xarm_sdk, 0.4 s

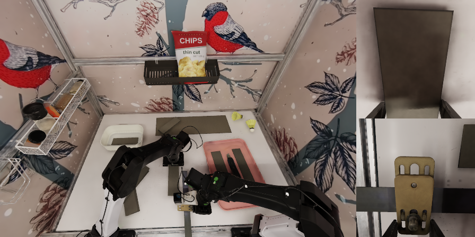R 109 -52 61, -8 29 -95, 100 0 -8, 33. L 329 40 18, 11 1 -99, 1 -100 -1, 56. Camera -62 18 811, 68 -1 -73, -2 -100 -1
right.set_servo_cartesian([108.9, -51.6, 61.1, -175.1, -16.8, 88.7])
right.set_gripper_position(310)
left.set_servo_cartesian([329.5, 40.2, 17.9, -179.4, -6.5, 0.5])
left.set_gripper_position(534)

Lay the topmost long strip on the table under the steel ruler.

right.set_servo_cartesian([109.0, -51.5, 61.1, -175.2, -16.8, 88.7])
right.set_gripper_position(176)
left.set_servo_cartesian([323.9, 35.4, 16.9, -179.8, -5.4, 0.5])
left.set_gripper_position(423)
